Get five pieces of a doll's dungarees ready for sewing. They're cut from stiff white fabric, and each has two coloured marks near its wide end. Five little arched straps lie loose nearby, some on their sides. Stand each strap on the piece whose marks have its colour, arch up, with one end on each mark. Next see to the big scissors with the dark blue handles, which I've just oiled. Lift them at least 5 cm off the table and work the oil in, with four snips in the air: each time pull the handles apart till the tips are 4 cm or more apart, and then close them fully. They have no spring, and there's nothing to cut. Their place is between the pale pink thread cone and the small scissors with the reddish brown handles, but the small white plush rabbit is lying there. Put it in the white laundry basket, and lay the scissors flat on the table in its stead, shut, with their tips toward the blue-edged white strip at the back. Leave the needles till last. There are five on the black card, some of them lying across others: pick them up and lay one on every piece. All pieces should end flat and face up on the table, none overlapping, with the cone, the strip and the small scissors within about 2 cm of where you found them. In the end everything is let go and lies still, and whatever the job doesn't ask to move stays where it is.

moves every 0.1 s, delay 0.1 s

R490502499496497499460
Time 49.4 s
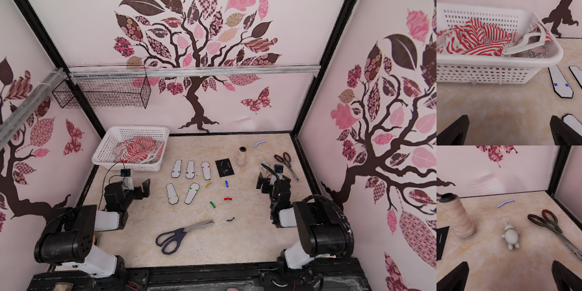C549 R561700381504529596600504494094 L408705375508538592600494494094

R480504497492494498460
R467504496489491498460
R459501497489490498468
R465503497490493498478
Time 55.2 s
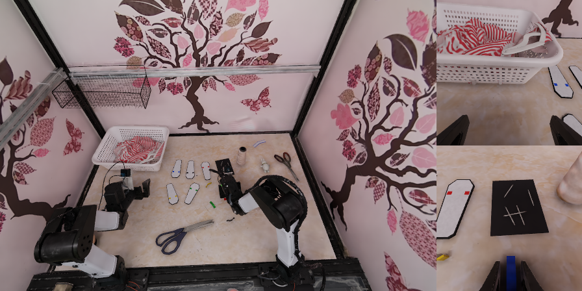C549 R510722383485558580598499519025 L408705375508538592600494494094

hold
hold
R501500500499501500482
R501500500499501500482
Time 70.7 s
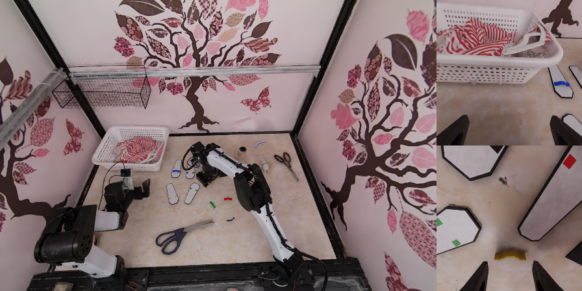C549 R488719380495600504572501569051 L408705375508538592600494494094

R500511501
R500512500
R500511501
R499507501
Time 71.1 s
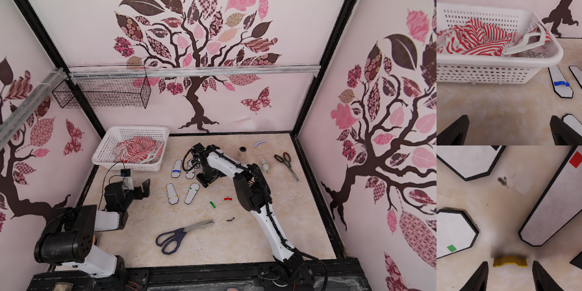C549 R488722379495600504572501569051 L408705375508538592600494494094

R499505501
R499503501
R500503501
R500503500
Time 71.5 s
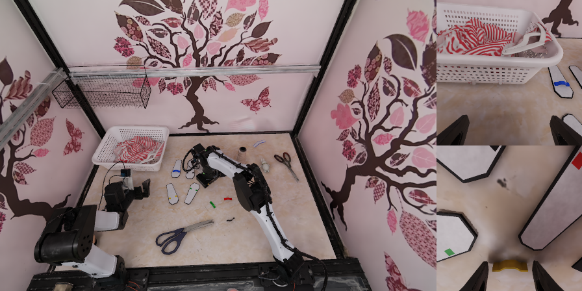C549 R488722380494600505572501569051 L408705375508538592600494494094

R500503500
R500503499
hold
hold
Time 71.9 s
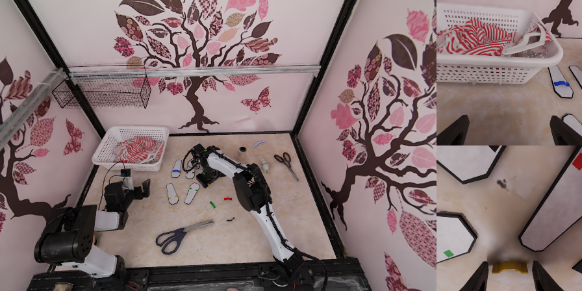C549 R488723380494600505572501569051 L408705375508538592600494494094

hold
hold
R500501500500501500481
R500501500500501500481
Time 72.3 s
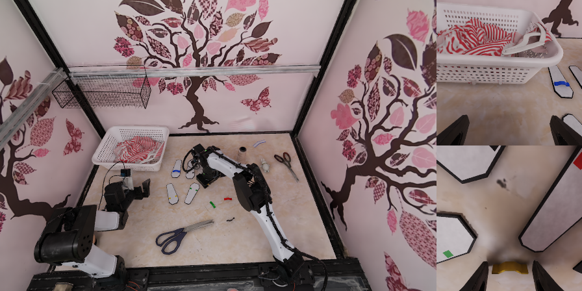C549 R488723380494600505572501569043 L408705375508538592600494494094

R500501500500501500489
hold
hold
hold
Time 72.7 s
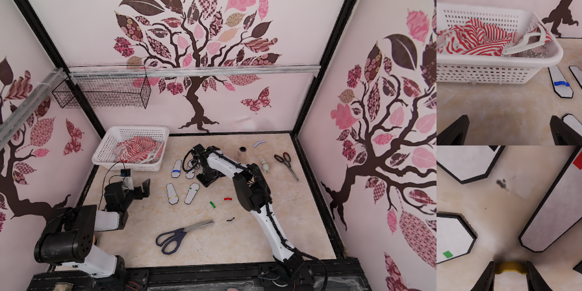C549 R488723380494600505572501569036 L408705375508538592600494494094

R500500500500500500506
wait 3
R500486503502500501500
R499472506504500502500
R497457504508502505500
R494444503512504507500
R485442495517506511500
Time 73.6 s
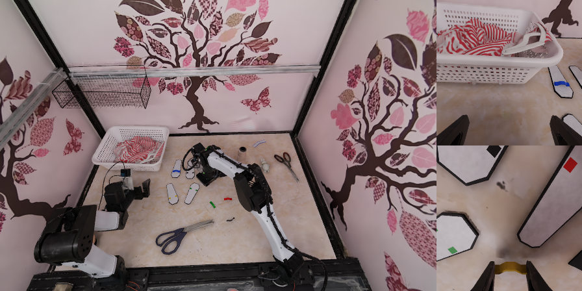C549 R488717380492599509573500568036 L408705375508538592600494494094

R476450488520507513500
R465470483520508514500
R458482484521509515500
R467490496517508512500
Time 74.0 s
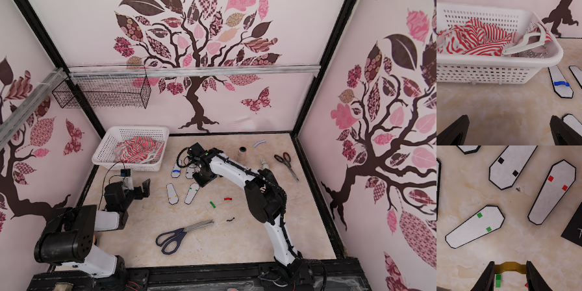C549 R480706371483595526576497564036 L408705375508538592600494494094

R468491499518509513500
R464488499520511515500
R474486502517510513500
R467483498519509515500
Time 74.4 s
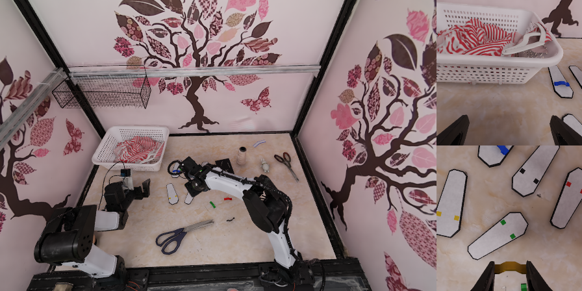C549 R472708365478590538580495559036 L408705375508538592600494494094

R462482496521510517500
R471483499518509514500
R473482501516508513500
R476481504515508513500
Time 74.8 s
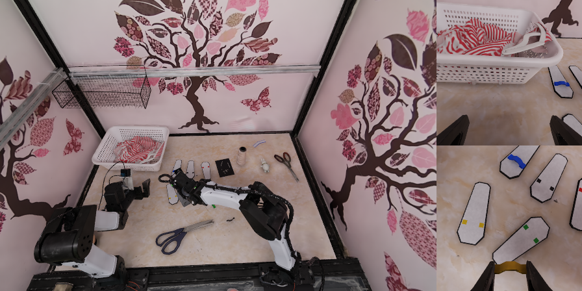C549 R463708359471581550583495556036 L408705375508538592600494494094

R478483504515509512500
R478486500515509512500
R475487499515508512500
R475492499514508512500
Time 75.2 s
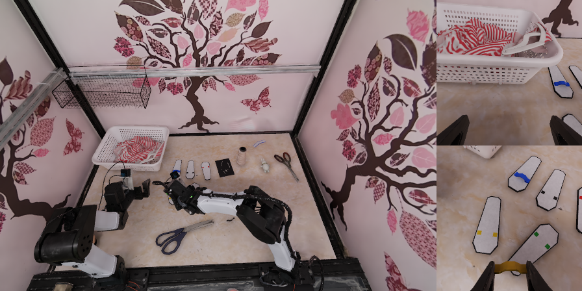C549 R458707357467572561586496551036 L408705375508538592600494494094

R476496502514508511500
R477502503513509510500
R483514506511508507500
R488521508510507505500
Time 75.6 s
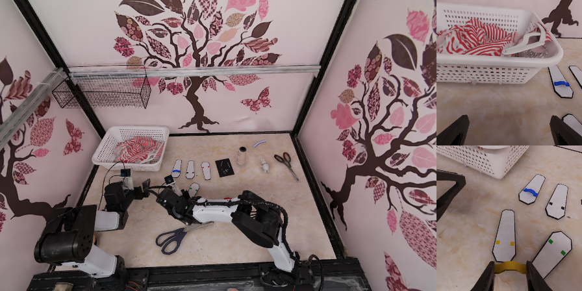C549 R450705355464562570588499547036 L408705375508538592600494494094

R494516510507506504500
R494514511507505503500
R494511511507505504500
R494514510507504503500
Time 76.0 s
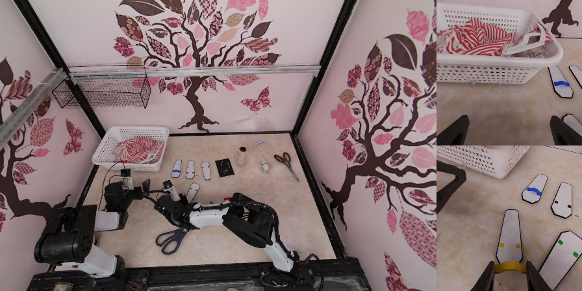C549 R449709356464557574590499544036 L408705375508538592600494494094

R496514508505504502500
R497514508504503501500
R497512507504503501500
R496513507505503501500
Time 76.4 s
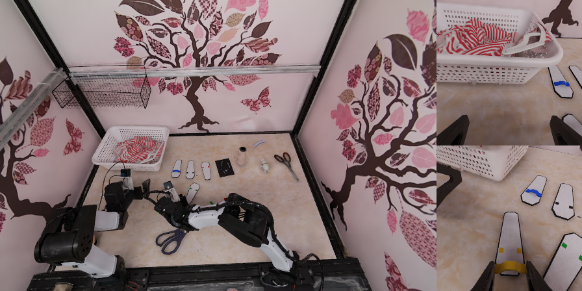C549 R448712357465555576590500543036 L408705375508538592600494494094

R497515507505503501500
R497516506505503501500
R498512505504502500500
R498509504503502500500
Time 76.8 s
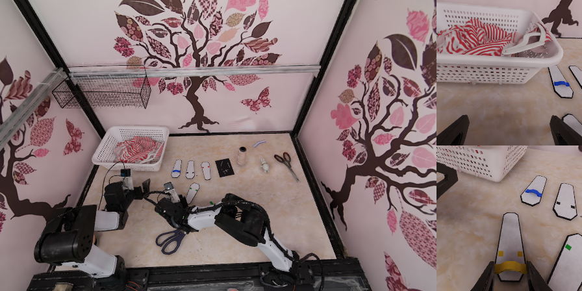C549 R447714358465553577591500541036 L408705375508538592600494494094

R498507504503502500500
R499507504
R499507503
R499508503
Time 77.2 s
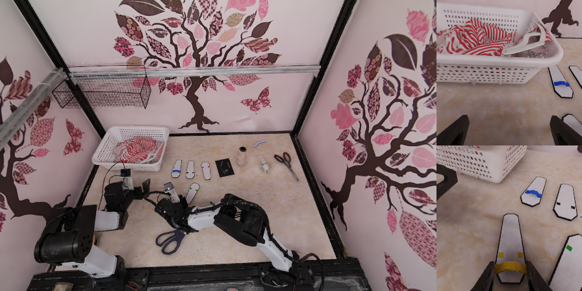C549 R447714358465552578591500540036 L408705375508538592600494494094

R499507502
R499503502
R498498502
R498495502
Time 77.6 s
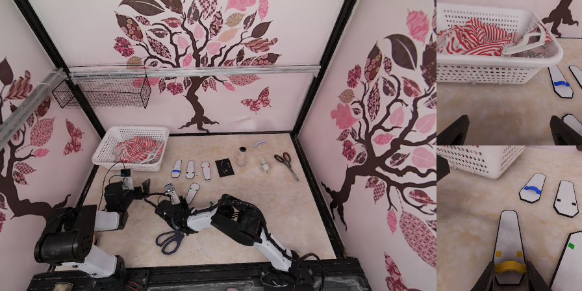C549 R448717359467551579592498539036 L408705375508538592600494494094

R498496501
R498497501
R498497501
R498498500
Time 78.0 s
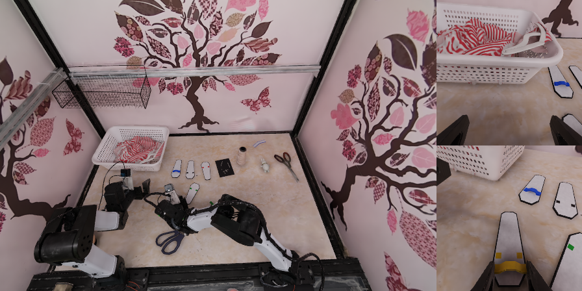C549 R447716359467551579592499539036 L408705375508538592600494494094

hold
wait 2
R499504504
R498508507
R498511509
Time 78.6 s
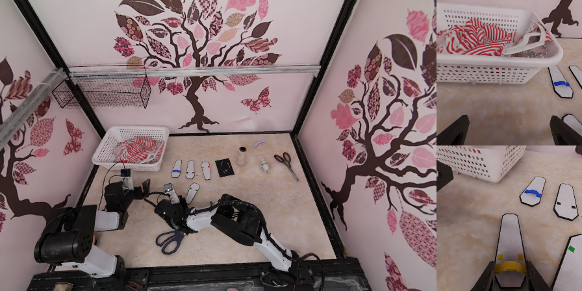C549 R446716359466550580592499540036 L408705375508538592600494494094

R498510505
R500509507
R499506509
R498507510
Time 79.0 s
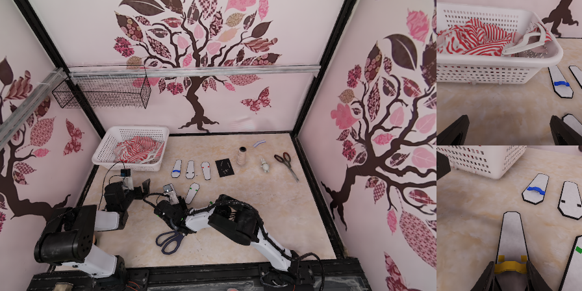C549 R446719360467550580592498540036 L408705375508538592600494494094

R498509510
R499510508498500500500
R499508506
R500505504
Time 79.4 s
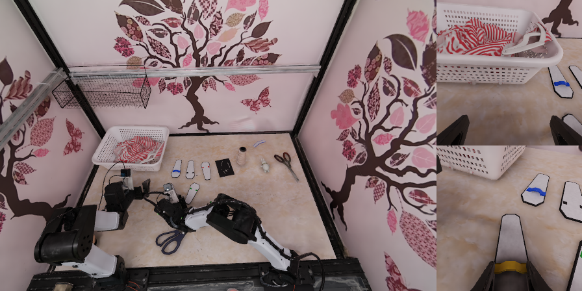C549 R445720362467550580592498539036 L408705375508538592600494494094

R501505503
R502505502
R501505502
R502505502
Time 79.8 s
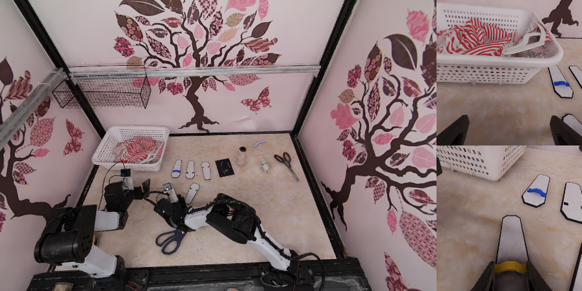C549 R445720362467550580592498539036 L408705375508538592600494494094

R502505502
R501504501
R501504500
R500503499
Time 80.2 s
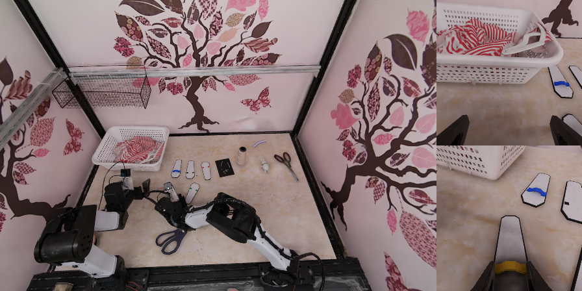C549 R445721363467551579592499539036 L408705375508538592600494494094

hold
hold
hold
hold
R500499500501500500516 L500500500500500500460
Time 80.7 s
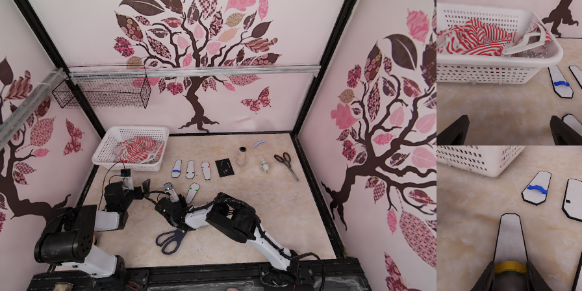C549 R445722363467551579592499540036 L408705375508538592600494494094

R500499500501500500516 L500500500500500500460
R500499500500500500511 L500500500500500500460
L500500500500500500469
L500500500500500500477
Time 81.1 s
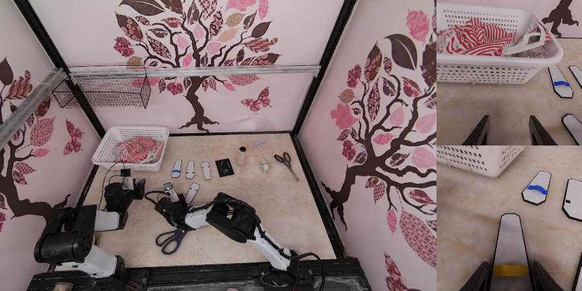C549 R445722363467551579592499540051 L408705375508538592600494494032

L500500500500500500492
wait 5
R498486501501500502500
R495472502501500504500
R498458502498501503500
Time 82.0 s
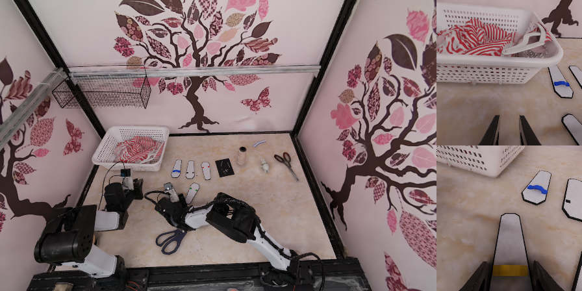C549 R445722363467552579592498540051 L408705375508538592600494494024

R500444502496502502500
R513438502494502502500 L508500499499504501500
R525440504493503502500 L516501498498507502500
R531456503493503501500 L520501497498509503500
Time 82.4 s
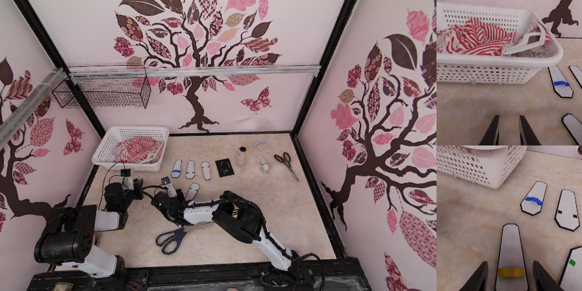C549 R446707364468555577592500538051 L409705375509539591600494493024

R539475502492502498500 L530499496498513504500
R545490499491501496500 L537498496497516505500
R544496497491501496500 L537498496497516505500
R544492499491501498500 L538498496497517506500
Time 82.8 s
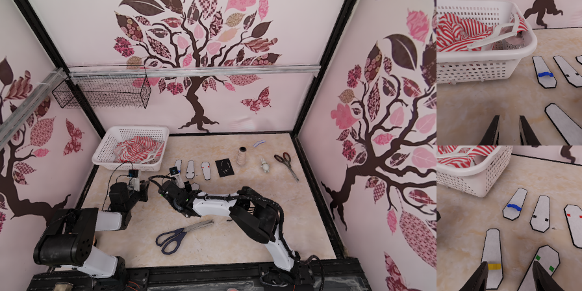C549 R458702366472561574594500535051 L420706373520543588598497479024

R544487499492501500500 L539499495497517506500
R541487498493500500500 L537499495497516506500
R542488499493500500500 L538498495497517506500
R542490499493500499500 L539498495497517506500
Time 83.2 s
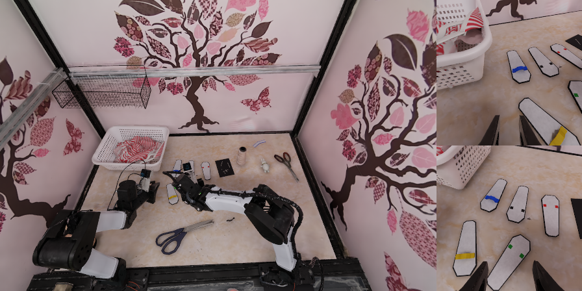C549 R471700368475567570595502532051 L431707372532548582593501464024

R539492497493500499500 L536498496497516506500
R541492497493499498500 L538499494496517506500
R542491496493499498500 L539500494496518506500
R540492496493499498500 L536501494496517506500
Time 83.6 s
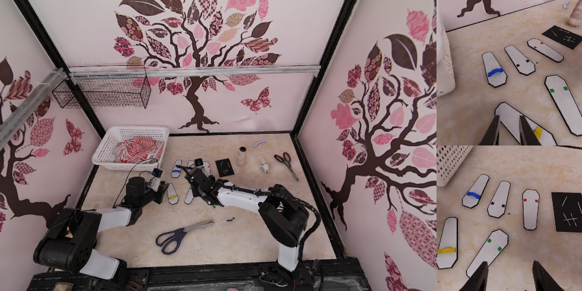C549 R484699369478572566595502530051 L443706371542552574586504448024

R542492497493499498500 L538503493495517506500
R543494496493498498500 L538508491494517506500
R541496494493498498500 L536509491493516506500
R542495494493498497500 L537509490493517506500
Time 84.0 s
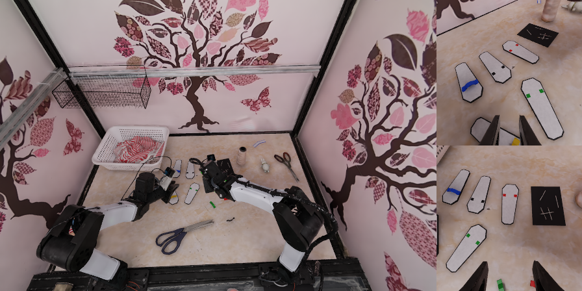C549 R497697372481576562596502527051 L455706369551556565575507434024

R541494494492498497500 L538508491493518507500
R538495494493498498500 L536507491494517506500
R541495493492498498500 L537508490494517506500
R542496492492497498500 L537509488493518507500
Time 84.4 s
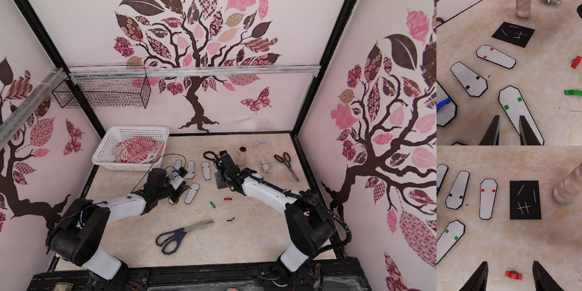C549 R510695373484581557597502525051 L467706368558561554563508423024

R538496492492497498500 L535509489493517506500
R539496492492497497500 L536508489493517506500
R539496492492497497500 L536509488493518507500
R536494493493497498500 L534510488493517507500
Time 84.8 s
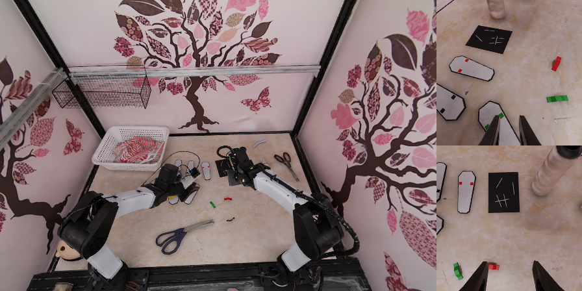C549 R524695374488586550597500523051 L479707367562566542549508413024

R537491495493498499500 L536509487493518507500
R536488496494497499500 L536510486493518507500
R533488496494497499500 L533510486493517507500
R535490495496496499500 L534511485492518507500
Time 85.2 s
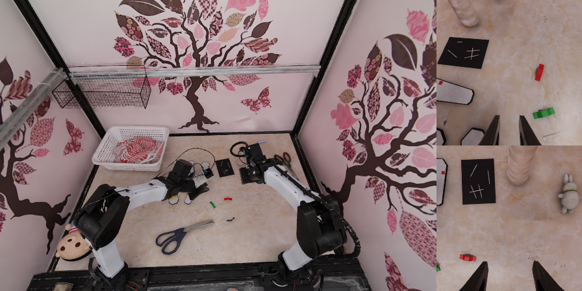C549 R537695375492590544598499520051 L491707366564571529534508406024

R533492494497495500500 L532513485492518507500
R531493495498495501500 L530513486492517507500
R519492495500495501500 L519512485493512505500
R513491495501495502500 L513515485493511505500
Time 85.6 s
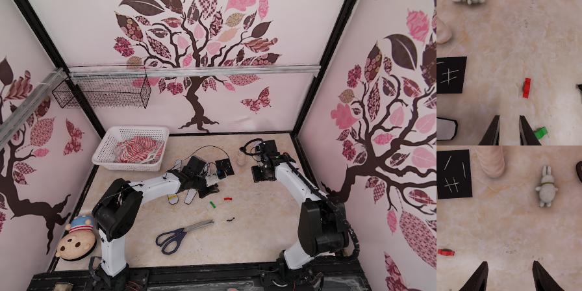C549 R549695375494592540598499519051 L502709364564575517519506402024

R511490496501495502500 L510516487493510504500
R512490496501496502500 L512516491494510504500
R513489497502497502500 L511515490495509504500
R508489498502496502500 L509513490495508503500
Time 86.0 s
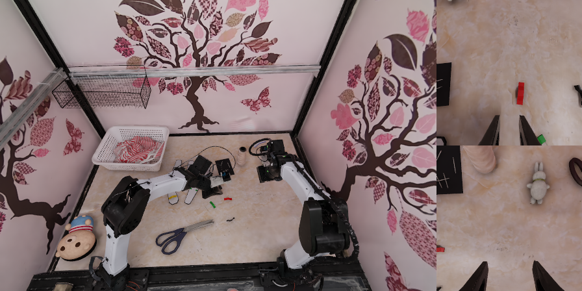C549 R554695375493592539598499520051 L505712363562578510512503401024

R505489498502496502500 L508511490495507502500
R505489498502497502500 L507510492495507502500
R505490498502497502500 L507510492495506502500
R505490498502497502500 L508511491495507502500
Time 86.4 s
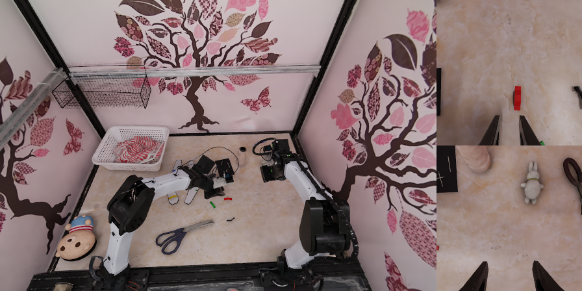C549 R557695375492592539598499521051 L507713363562579507507503400024

R503491498502497502500 L506510491495506502500
R500491498502498502500 L504509491496505501500
R497491498502498502500 L502507491496503501500
R496491498502498502500 L501506492496503501500
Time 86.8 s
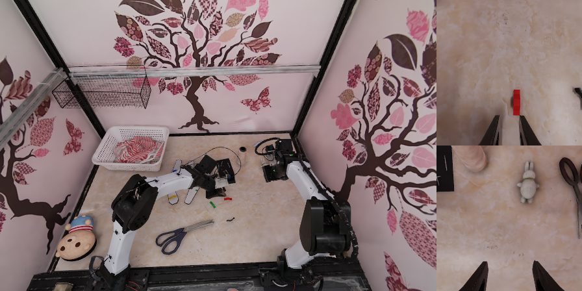C549 R559695375492592539598499522051 L508714363561579504505502400024

R497491498502498502500 L501506492496502501500
R497491498502498502500 L501506492496502501500
R497492498 L501505494497502500500
R498493498 L501503496
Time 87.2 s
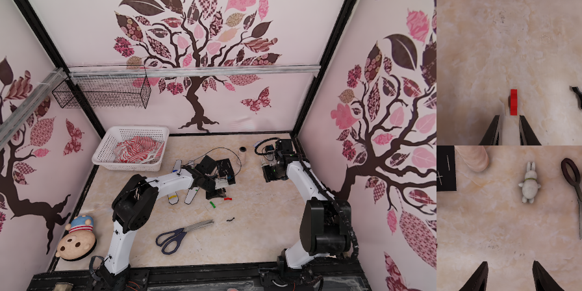C549 R558694375491592539597500523051 L508715361561580502503500400024

R499495499 L501501498
hold
hold
hold
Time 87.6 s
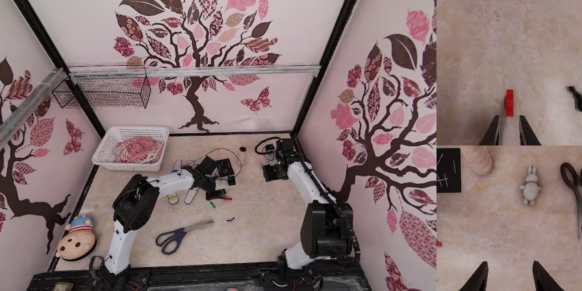C549 R558692375490591540597501524051 L509716361561579500502498400024

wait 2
L505505500
L509508500
L511511500
L511510502
L508507504
L507505506501497500500
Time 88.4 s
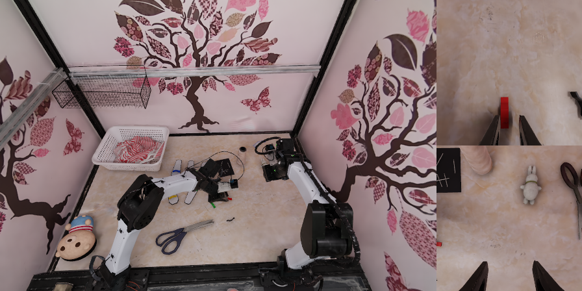C549 R558692375490591540597501524051 L512720359560580498500497400024

L506505506501497500500
L506507506502497500500
L504508505502497500500
L502506505502497500500
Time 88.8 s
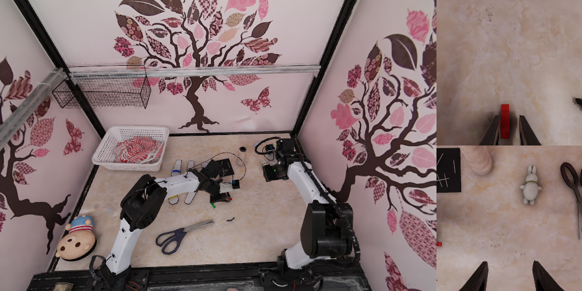C549 R558692375490591540597501524051 L513721359561579498500497400024

L500504505501497500500
L499503505501497501500
L498504505501497501500
L498504504501497501500
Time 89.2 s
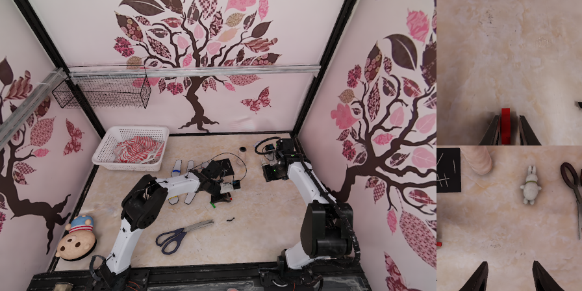C549 R558692375490591540597501524051 L514722359561579498500498400024

L498503504501497501500
L498503504
L498503502
L498503501
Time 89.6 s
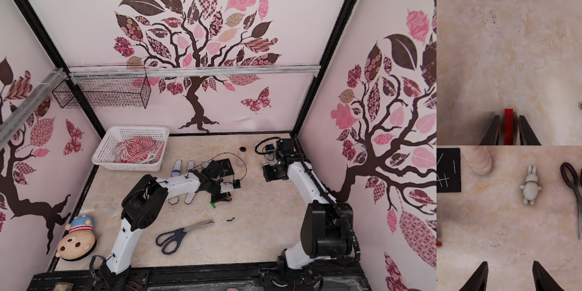C549 R558692375490591540597501524051 L514722361561579501502499400024

L498503500
L498503499
L498503498
L498502498
